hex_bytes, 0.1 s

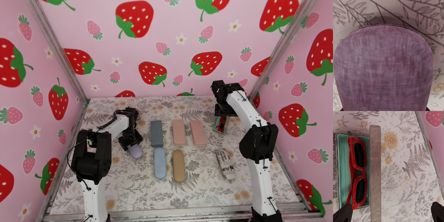R 365 671 553, 52 83 19, 82 -42 -38, 94. L -172 789 419, 0 100 -2, 80 1 60, 63. Camera 805, 1 76 65, 100 -2 0

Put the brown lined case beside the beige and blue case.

8008008008008008000467E47FB7898077F981B990
